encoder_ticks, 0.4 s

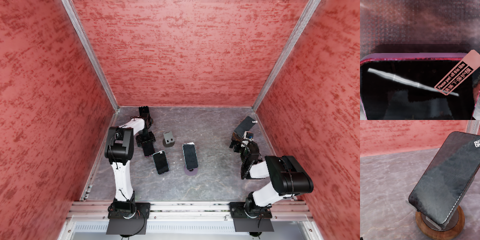R joints 1 91 13 62 9 6, 367 -331 106, 95 -16 -26, -17 -98 -3, 95. L joints -5 121 84 -53 0 -27, 383 271 15, 0 1 -100, 37 -93 -1, 71. Camera -118 59 877, 64 -1 -77, 0 -100 1
2054,3081,2201,2758,2148,2111,95,1993,3420,3000,1445,2047,1743,71

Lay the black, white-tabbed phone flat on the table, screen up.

2054,3081,2201,2758,2148,2111,95,1994,3424,3006,1439,2054,1744,62
